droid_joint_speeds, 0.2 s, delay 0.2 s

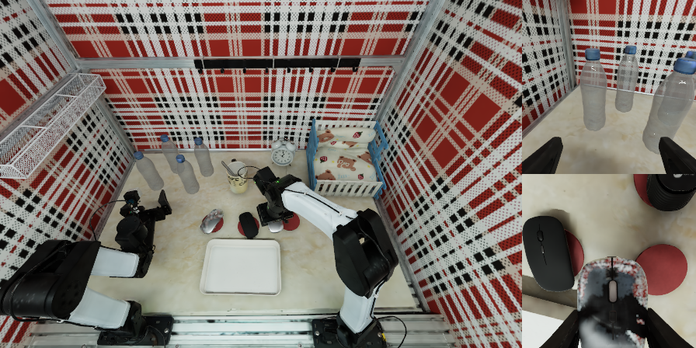R joints 35 107 81 -54 3 15, 328 -94 92, 19 6 -98, 31 -95 0, 53. L joints -1 90 12 76 -14 -3, 372 339 157, 97 23 -4, 23 -97 4, 86. Camera -49 -60 796, 64 1 -77, 1 -100 0

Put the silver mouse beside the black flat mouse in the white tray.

[0.60, 0.14, 0.02, 0.27, -0.12, -0.68, 0.86, 0.00, 0.00, 0.00, 0.00, 0.00, 0.00, 0.00]
